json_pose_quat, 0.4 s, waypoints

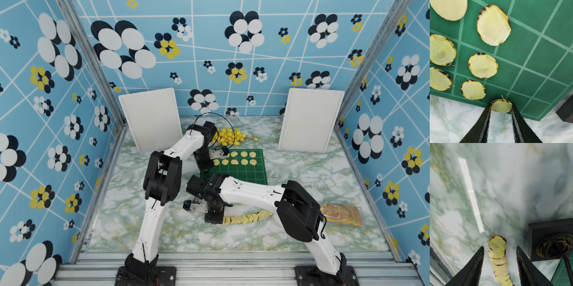R 206 71 30, 2 3 -100, 99 -10 1, 50. L 428 113 23, 0 -6 -100, -93 -36 2, 32. Camera -114 62 882, 62 1 -78, 0 -100 -1
{"right": {"position": [0.206, 0.071, 0.030], "rotation": [0.007, -0.742, -0.670, -0.017], "gripper": 0.050}, "left": {"position": [0.428, 0.113, 0.023], "rotation": [0.025, 0.824, -0.566, 0.017], "gripper": 0.032}}

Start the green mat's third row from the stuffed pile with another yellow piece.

{"right": {"position": [0.201, 0.065, 0.011], "rotation": [-0.004, -0.746, -0.666, 0.007], "gripper": 0.051}, "left": {"position": [0.428, 0.111, 0.027], "rotation": [0.025, 0.824, -0.566, 0.026], "gripper": 0.021}}
